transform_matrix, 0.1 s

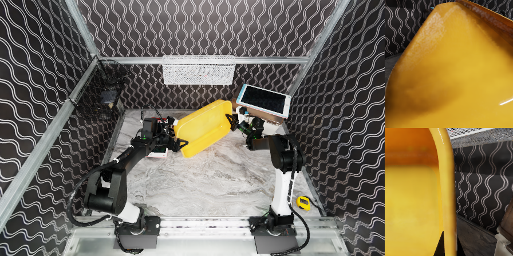R 542 -145 174, 72 69 5, 69 -72 -2, 7. L 369 117 186, 39 -81 -45, -81 -53 25, 92. Camera -119 58 882, 62 0 -78, 1 -100 0
right matrix: -0.028 0.692 0.721 0.542 -0.048 -0.722 0.690 -0.145 0.998 -0.016 0.053 0.174; gripper: 0.007
left matrix: 0.442 -0.808 0.390 0.369 -0.262 -0.532 -0.805 0.117 0.858 0.253 -0.447 0.186; gripper: 0.092

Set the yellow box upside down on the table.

right matrix: -0.028 0.692 0.722 0.542 -0.048 -0.722 0.690 -0.145 0.998 -0.015 0.053 0.174; gripper: 0.000
left matrix: 0.419 -0.794 0.441 0.381 -0.238 -0.564 -0.791 0.113 0.876 0.226 -0.425 0.197
